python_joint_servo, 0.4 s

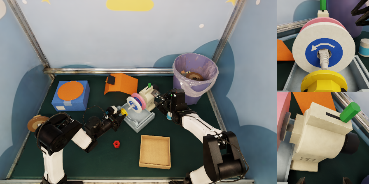R joints 12 86 50 4 -15 -40, 419 -175 158, 75 41 -52, 64 -63 44, 41. L joints -32 113 29 81 14 0, 354 34 111, 69 -72 -6, -72 -69 0, 33. Camera -133 -43 882, 64 -2 -76, 0 -100 2
right.servo_j([0.207, 1.507, 0.869, 0.072, -0.261, -0.695])
right.gripper.move(0.041)
left.servo_j([-0.552, 1.981, 0.507, 1.415, 0.240, 0.006])
left.gripper.move(0.033)

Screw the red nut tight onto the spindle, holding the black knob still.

right.servo_j([0.127, 1.564, 0.793, 0.313, -0.538, -1.074])
right.gripper.move(0.050)
left.gripper.move(0.000)
